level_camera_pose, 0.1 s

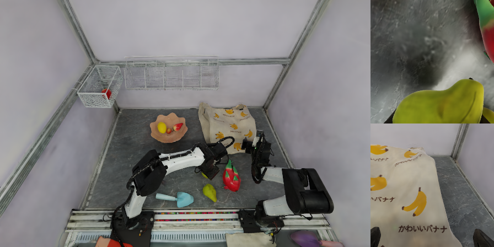R 395 765 500, 26 31 91, 96 -11 -24, 96. L 117 815 334, 17 98 9, 68 -5 -73, 61. Camera 882, -1 77 64, 100 1 0
R599691375526531591596489476096 L529704333517598509568495427061

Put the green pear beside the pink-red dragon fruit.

L530709333514599507569496427058
